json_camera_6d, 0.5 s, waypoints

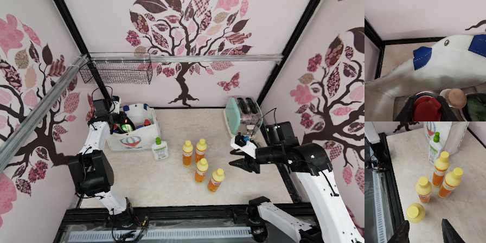R 199 144 576, -73 24 64, 31 -72 62, 44. L -351 -34 866, 6 -17 98, 100 5 -5, 27. Camera 856, 0 -64 -76
{"right": {"position": [0.199, 0.144, 0.576], "rotation": [-0.614, -0.651, -0.447, 0.312, -0.720, 0.620], "gripper": 0.044}, "left": {"position": [-0.351, -0.034, 0.866], "rotation": [0.042, -0.984, -0.173, 0.997, 0.052, -0.052], "gripper": 0.027}}

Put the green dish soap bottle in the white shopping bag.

{"right": {"position": [0.199, 0.144, 0.576], "rotation": [-0.614, -0.651, -0.447, 0.312, -0.720, 0.620], "gripper": 0.045}, "left": {"position": [-0.352, -0.031, 0.867], "rotation": [0.042, -0.986, -0.161, 0.997, 0.051, -0.055], "gripper": 0.000}}
